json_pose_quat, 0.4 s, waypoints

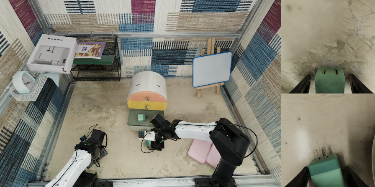R 221 3 15, 3 45 -89, 100 -9 -1, 64. L 153 310 15, 20 18 -96, 63 -78 -2, 66. Camera -117 74 885, 63 -2 -77, -3 -100 0
{"right": {"position": [0.221, 0.003, 0.015], "rotation": [0.158, -0.718, -0.657, -0.167], "gripper": 0.064}, "left": {"position": [0.153, 0.310, 0.015], "rotation": [0.054, -0.934, -0.330, -0.127], "gripper": 0.066}}

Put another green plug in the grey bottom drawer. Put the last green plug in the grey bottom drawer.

{"right": {"position": [0.222, 0.003, 0.015], "rotation": [0.157, -0.720, -0.655, -0.167], "gripper": 0.063}, "left": {"position": [0.154, 0.308, 0.015], "rotation": [0.047, -0.937, -0.324, -0.125], "gripper": 0.067}}
